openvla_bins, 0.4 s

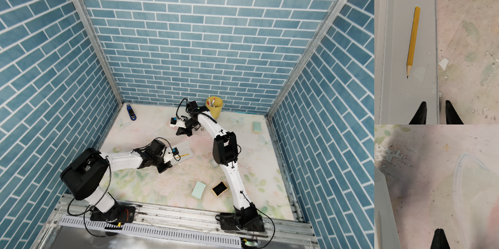R -57 58 956, -69 52 50, -10 -75 65, 0. L -100 230 891, 49 36 80, 43 69 -58, 23. Camera 861, 2 -64 -77

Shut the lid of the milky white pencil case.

128 129 128 128 128 128 0 128 128 128 128 128 128 50
